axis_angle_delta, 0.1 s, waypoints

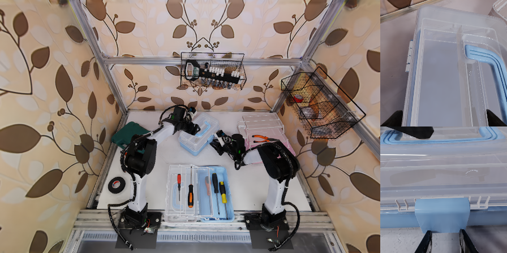R 421 -76 56, 60 70 -38, 75 -66 -3, 25. L 492 46 122, 46 -57 -68, -63 -75 21, 79. Camera -130 60 882, 64 1 -77, 1 -100 0

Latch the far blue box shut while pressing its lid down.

right position: 0.1 1.5 0.4; rotation: 0.29 -0.85 0.45 1.6; gripper: 2.4
left position: -1.0 0.6 -3.1; rotation: 0.59 0.80 0.10 5.4; gripper: 6.4
